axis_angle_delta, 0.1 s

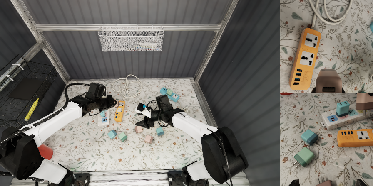R 283 -58 143, 11 85 -51, 99 -15 -4, 67. L 384 95 166, 52 -40 -76, 8 -86 51, 26. Camera -52 -61 793, 63 -1 -77, -2 -100 0

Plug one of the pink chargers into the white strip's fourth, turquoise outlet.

right position: -5.1 -5.6 -3.9; rotation: -0.87 0.22 -0.45 18.8; gripper: 6.8
left position: 2.3 5.4 -2.0; rotation: 0.97 0.11 0.22 19.4; gripper: 1.0
